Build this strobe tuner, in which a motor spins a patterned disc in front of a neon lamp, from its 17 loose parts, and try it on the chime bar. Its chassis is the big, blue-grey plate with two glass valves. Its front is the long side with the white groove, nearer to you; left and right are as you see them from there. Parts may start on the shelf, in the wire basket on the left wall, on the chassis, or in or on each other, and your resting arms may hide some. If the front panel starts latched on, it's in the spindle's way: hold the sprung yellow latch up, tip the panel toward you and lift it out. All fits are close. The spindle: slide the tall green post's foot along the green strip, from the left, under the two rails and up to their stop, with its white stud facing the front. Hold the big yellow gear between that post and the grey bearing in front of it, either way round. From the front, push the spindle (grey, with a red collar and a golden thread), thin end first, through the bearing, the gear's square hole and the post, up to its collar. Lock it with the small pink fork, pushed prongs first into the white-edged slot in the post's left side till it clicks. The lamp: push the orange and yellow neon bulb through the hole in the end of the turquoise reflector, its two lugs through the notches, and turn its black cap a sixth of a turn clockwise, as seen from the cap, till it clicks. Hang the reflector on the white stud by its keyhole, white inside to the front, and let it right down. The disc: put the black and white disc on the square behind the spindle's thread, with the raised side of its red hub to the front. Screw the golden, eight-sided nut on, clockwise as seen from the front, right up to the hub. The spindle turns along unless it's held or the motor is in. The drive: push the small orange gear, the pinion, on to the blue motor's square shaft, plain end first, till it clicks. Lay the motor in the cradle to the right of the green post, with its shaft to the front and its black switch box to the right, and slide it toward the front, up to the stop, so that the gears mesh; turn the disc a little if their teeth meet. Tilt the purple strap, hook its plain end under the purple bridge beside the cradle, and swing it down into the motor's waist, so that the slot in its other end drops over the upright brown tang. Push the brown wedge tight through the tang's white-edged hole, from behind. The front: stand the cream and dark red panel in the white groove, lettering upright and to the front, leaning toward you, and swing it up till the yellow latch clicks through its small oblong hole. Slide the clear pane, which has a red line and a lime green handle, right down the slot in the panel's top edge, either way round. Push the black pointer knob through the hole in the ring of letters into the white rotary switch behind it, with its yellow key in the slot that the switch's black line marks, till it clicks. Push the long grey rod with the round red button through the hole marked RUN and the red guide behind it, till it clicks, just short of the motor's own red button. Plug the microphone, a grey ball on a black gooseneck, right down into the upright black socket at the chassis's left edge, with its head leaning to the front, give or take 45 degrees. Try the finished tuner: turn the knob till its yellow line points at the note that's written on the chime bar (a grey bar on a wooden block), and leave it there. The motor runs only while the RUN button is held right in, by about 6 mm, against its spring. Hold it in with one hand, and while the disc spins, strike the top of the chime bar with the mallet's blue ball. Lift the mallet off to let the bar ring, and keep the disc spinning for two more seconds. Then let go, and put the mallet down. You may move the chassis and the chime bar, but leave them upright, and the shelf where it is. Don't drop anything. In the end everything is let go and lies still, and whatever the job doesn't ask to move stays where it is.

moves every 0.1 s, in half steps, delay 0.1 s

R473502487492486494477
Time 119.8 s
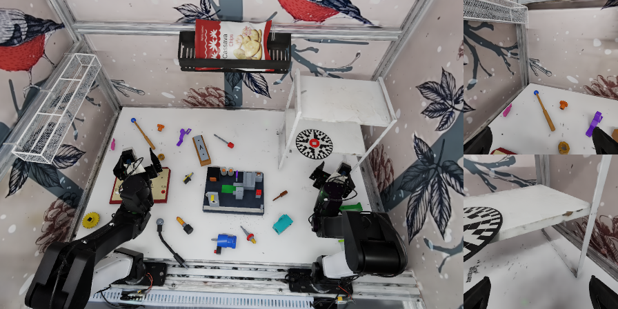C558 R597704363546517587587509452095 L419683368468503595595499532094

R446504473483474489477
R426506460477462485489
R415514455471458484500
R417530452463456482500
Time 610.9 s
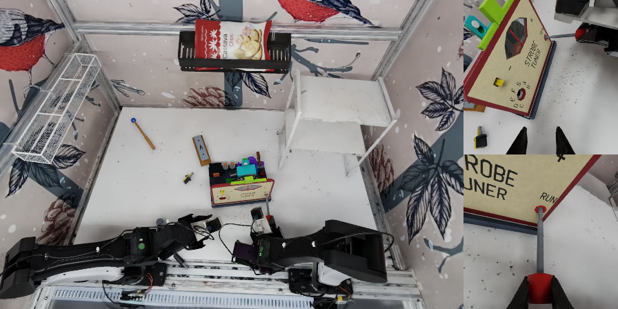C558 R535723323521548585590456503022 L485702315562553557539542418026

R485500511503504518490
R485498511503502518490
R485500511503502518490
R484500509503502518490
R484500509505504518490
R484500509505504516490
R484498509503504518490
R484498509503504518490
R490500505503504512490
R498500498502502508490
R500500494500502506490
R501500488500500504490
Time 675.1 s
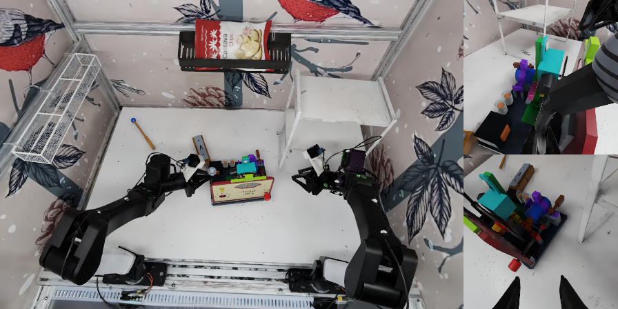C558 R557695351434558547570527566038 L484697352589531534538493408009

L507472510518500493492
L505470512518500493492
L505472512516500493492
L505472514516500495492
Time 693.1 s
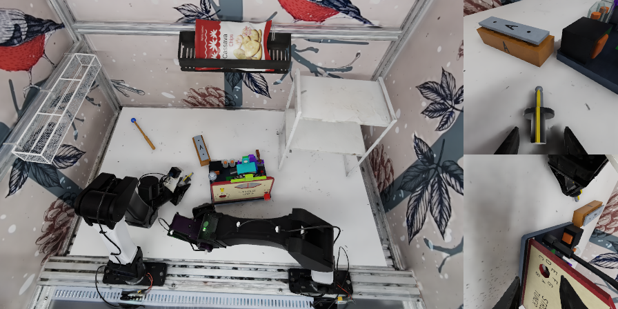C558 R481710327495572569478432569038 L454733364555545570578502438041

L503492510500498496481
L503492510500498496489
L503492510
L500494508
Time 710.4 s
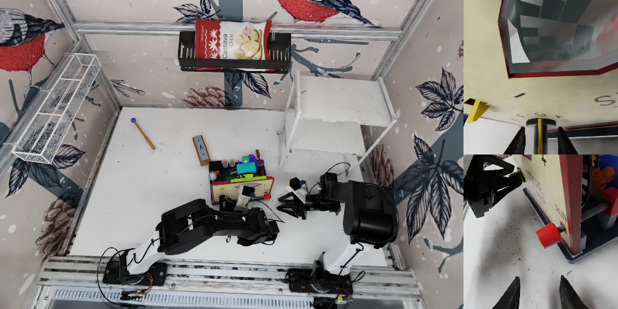C558 R544724336410543513527529592038 L495717339459538583577563509030

L502494466494496504500
L489498479494494506500
L503480484486502497505
L527460482479508485505
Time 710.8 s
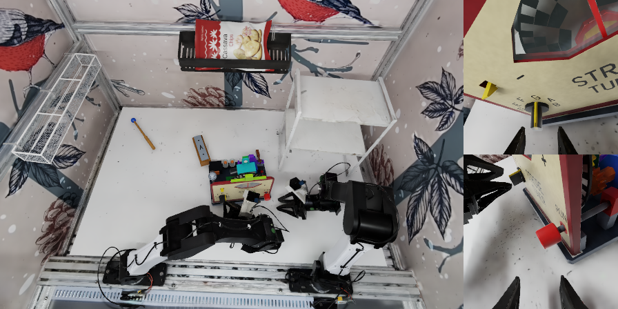C558 R544724336410543513527529592038 L497716335460538583577563508032

L535454482477510481500
L543428490478514471500
L548418493478518469500
L546422495478518471500
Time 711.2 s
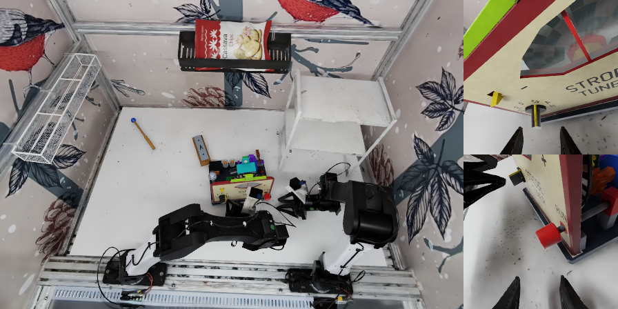C558 R544724336410543513527529592038 L502709334468548582583556499034

L544418506480518471500
L541416514482520471500
L535410524482520471500
L527426519487516475500
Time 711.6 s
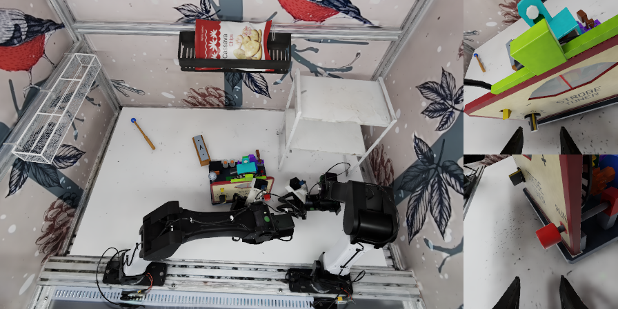C558 R544724336410543513527529592038 L508698336480556580588546489034

L525424523489516475500
L523424525491516476500
L520420531493516476500
L518414533496514472500
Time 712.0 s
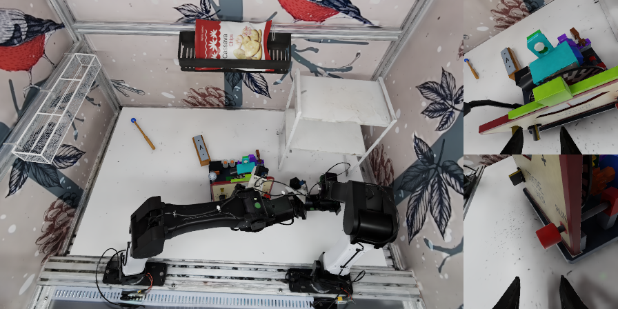C558 R544724336410543513527529592038 L509690341487561578590540484034

R486474499506508494516 L512424529497512474500
R474448495511514487516 L508436530497510478500
R466426494515518481508 L508448530497508480500
R454422501519524477500 L500460538497504480500
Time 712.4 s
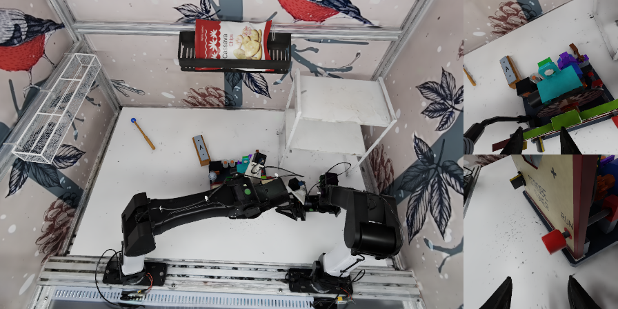C558 R541717335413546519531522593053 L509684346493563577592535481034

R450434503517534473500 L491468553499500480500
R466466504507530482500 L491470549501498482500
R471470512509538479500 L482480565503492484500
R471472518511544477500 L476494567499490486500
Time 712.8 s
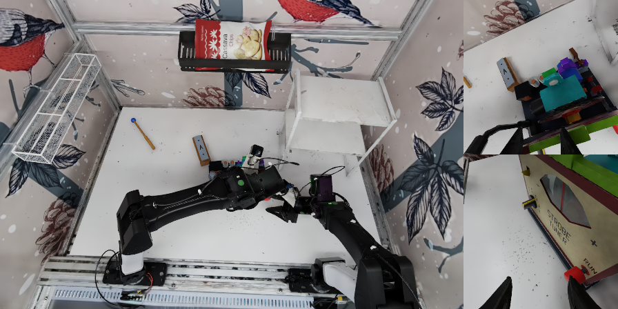C558 R533708333421553531542510590053 L506682353493565576594530483034

R458468504517542475500 L477504563497490486500
R467458516525546477500 L476512565493490486500
R481468527521548479500 L477518561493492486500
R486474529521548481500 L477526561493492488500
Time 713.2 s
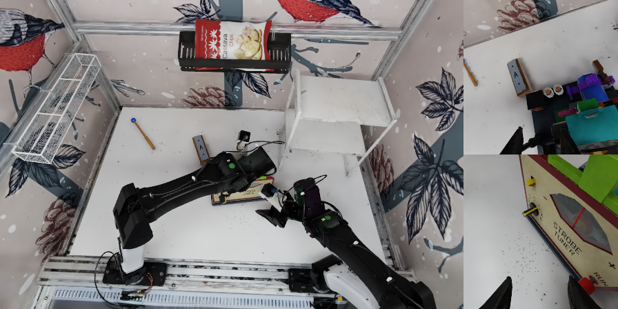C558 R524705327432561541550498586053 L498683364487566574596528493034

R484464531525548483500 L477530561493492486500
R480452531531546484500 L477532563491492486500
R478444533533546488500 L471534564491490486500
R478446535533546488500 L469532564493490484500
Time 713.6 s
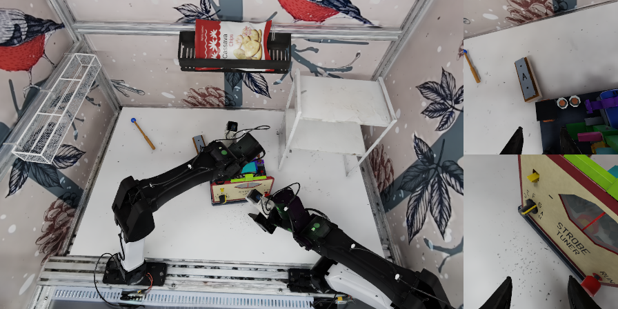C558 R518705326446566553559485579053 L490689373480569569597526501034

R480450531531546488500 L469528564495490484500
R488450533528538496500 L486518545497496484500
R488450531528538498500 L484522545497494484500
R483454527530538496500 L481524547497494484500
